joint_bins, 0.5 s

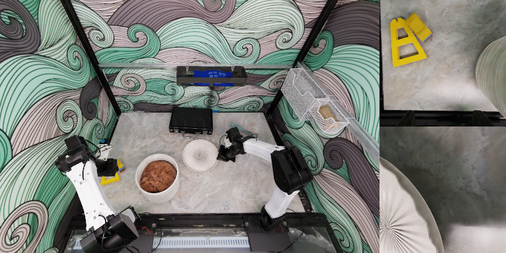R joints 19 103 61 -32 -22 37, 327 -121 51, 14 45 -88, -21 -86 -47, 2. L joints 37 63 72 -83 12 34, 180 395 230, 33 -1 -94, 1 -100 2, 55. Camera -131 60 885, 64 -2 -77, -1 -100 1

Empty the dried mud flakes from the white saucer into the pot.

127 134 123 139 127 127 0 128 128 128 128 128 128 152
